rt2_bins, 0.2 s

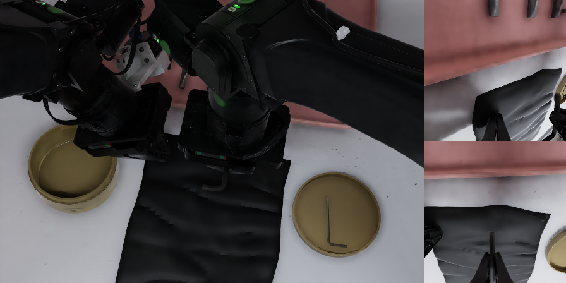R 296 -36 47, -1 3 -100, -18 -98 -3, 4. L 322 40 18, -10 -51 -85, -15 -84 52, 0. Camera 3 1 701, 44 -3 -90, -1 -100 3

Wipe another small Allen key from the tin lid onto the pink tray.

0 129 129 129 129 127 128 255 128 128 128 128 128 128 255
